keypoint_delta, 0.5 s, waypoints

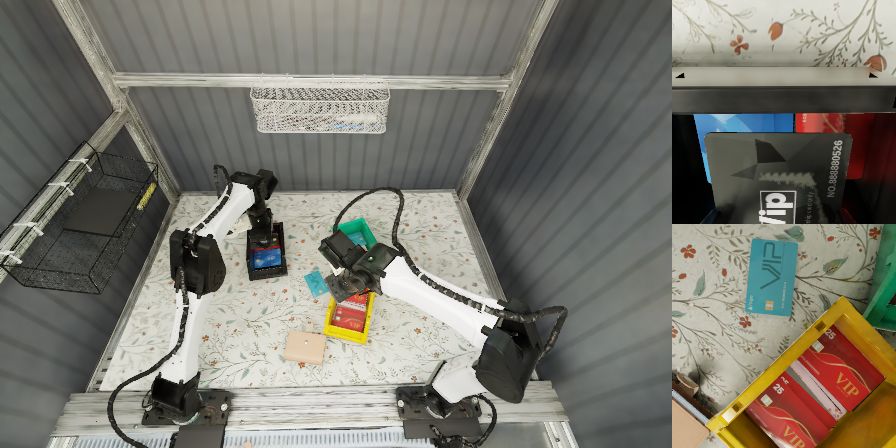R 15 701 376, -21 91 35, 86 -1 52, 0. L -226 776 581, -1 100 2, -16 -2 99, 53. Camera 871, 0 77 64, 100 0 0

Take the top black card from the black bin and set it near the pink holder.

R500500500500500500500500500 L477465394541500491463499510
